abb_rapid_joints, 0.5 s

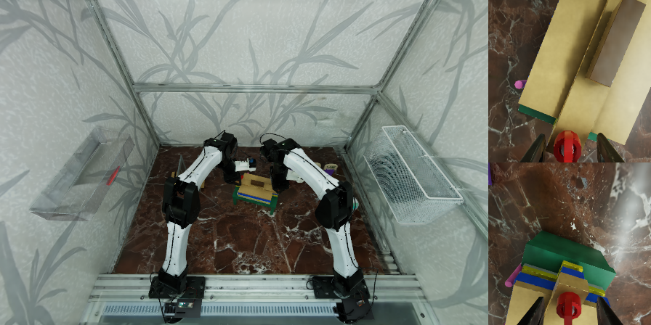R joints 32 127 126 -90 4 117, 358 -90 148, 0 -6 -100, -100 -8 0, 45. L joints -20 124 115 -71 19 60, 405 84 138, 2 -38 -92, -99 -11 2, 45. Camera -115 62 886, 64 -1 -77, 0 -100 1
T_ROB_R: MoveAbsJ [32.4,127.4,126.0,-90.2,3.5,117.3], vmax, fine, tool0;
T_ROB_R: g_MoveTo 45.4;
T_ROB_L: MoveAbsJ [-19.8,123.9,115.3,-70.7,19.2,60.3], vmax, fine, tool0;
T_ROB_L: g_MoveTo 45.4;

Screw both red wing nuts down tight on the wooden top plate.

T_ROB_R: MoveAbsJ [32.3,126.5,125.0,-88.9,2.8,96.1], vmax, fine, tool0;
T_ROB_R: g_MoveTo 46.5;
T_ROB_L: MoveAbsJ [-22.7,120.3,112.3,-67.1,10.8,36.7], vmax, fine, tool0;
T_ROB_L: g_MoveTo 46.1;
